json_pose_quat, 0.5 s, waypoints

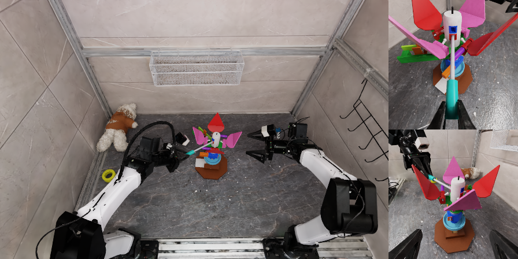R 347 -171 237, 25 95 -17, 97 -25 1, 86. L 311 100 214, 43 -74 -51, -86 -51 2, 14. Camera -122 67 897, 64 -1 -77, -1 -100 0
{"right": {"position": [0.347, -0.171, 0.237], "rotation": [0.390, -0.603, -0.472, -0.511], "gripper": 0.086}, "left": {"position": [0.311, 0.100, 0.214], "rotation": [0.251, 0.757, -0.426, 0.428], "gripper": 0.014}}

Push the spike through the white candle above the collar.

{"right": {"position": [0.347, -0.171, 0.238], "rotation": [0.391, -0.603, -0.472, -0.511]}, "left": {"position": [0.307, 0.101, 0.219], "rotation": [0.242, 0.769, -0.421, 0.416], "gripper": 0.000}}
